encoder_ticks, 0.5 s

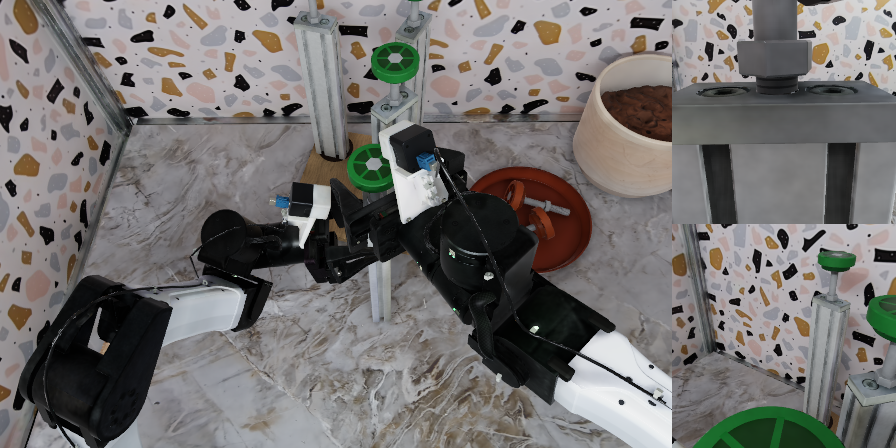R joints 45 82 69 7 12 2, 357 3 373, 84 53 -10, 53 -85 1, 90. L joints -22 112 53 79 63 -18, 352 6 247, 7 -98 16, -100 -7 0, 61. Camera 0 -10 853, 51 10 -85, 6 -100 -8
2561,2979,2835,2125,2188,2065,90,1794,3321,2650,2948,2768,1844,61

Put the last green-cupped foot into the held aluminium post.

2322,3117,2973,2099,1318,1976,91,1794,3321,2650,2948,2768,1844,20
